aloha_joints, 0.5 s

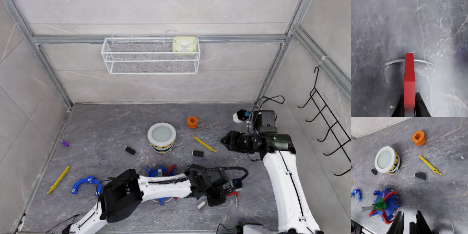R joints -4 69 71 -57 -28 7, 299 -252 250, 53 42 -74, 9 -89 -45, 18. L joints -71 135 103 -21 7 11, 173 -259 33, 7 -60 -80, -99 -10 -1, 10. Camera -120 -51 885, 65 -1 -76, -2 -100 0
[-1.243, 2.353, 1.796, -0.373, 0.122, 0.199, 0.11, -0.072, 1.202, 1.237, -0.998, -0.483, 0.117, 0.20]

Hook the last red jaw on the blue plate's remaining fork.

[-1.242, 2.345, 1.782, -0.368, 0.126, 0.205, 0.06, -0.072, 1.202, 1.237, -0.998, -0.483, 0.117, 0.20]
